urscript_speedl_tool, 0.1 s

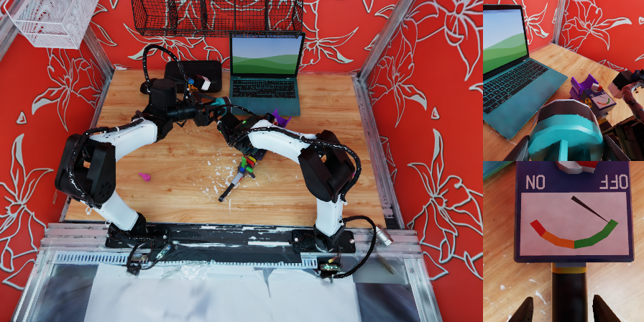R 66 796 467, 28 86 41, 81 1 -58, 51. L -75 669 549, 88 27 40, 45 -20 -87, 62. Camera 869, 1 89 46, 100 -1 0

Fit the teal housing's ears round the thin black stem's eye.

speedl(in_tool([-0.005, -0.002, 0.029, 0.00, 0.00, 0.00]), a=5) # right
rq_move(124) # right
speedl(in_tool([0.000, 0.000, 0.000, 0.00, 0.00, 0.00]), a=5) # left
rq_move(122) # left
